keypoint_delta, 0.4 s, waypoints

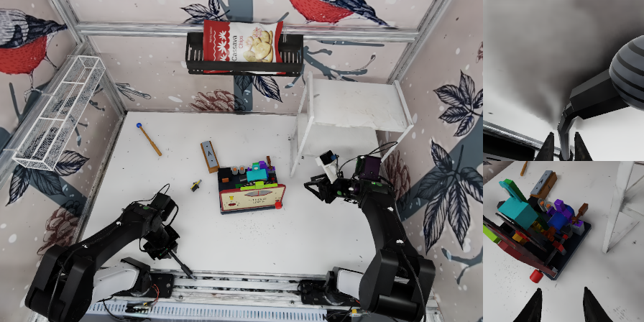R 229 765 405, -67 58 46, 70 27 66, 38. L -236 912 216, 19 96 -20, 70 1 72, 18. Camera 932, 0 84 54, 100 0 0

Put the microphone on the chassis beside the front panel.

R500500500496498496501501502 L502503497489500487514500512
